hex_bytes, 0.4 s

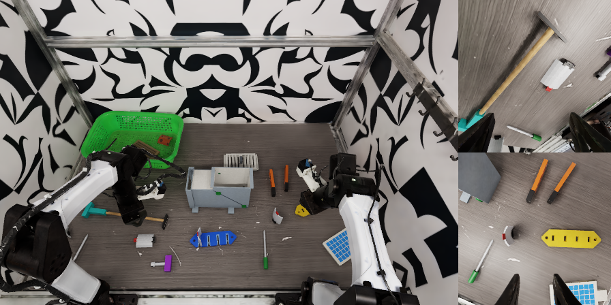R 248 709 371, -18 91 38, 90 0 43, 32. L -298 779 356, -5 99 -12, 51 -7 -86, 78. Camera 884, 1 79 62, 100 -1 0

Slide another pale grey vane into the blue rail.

800800800800800800A535526E38957997B7752228
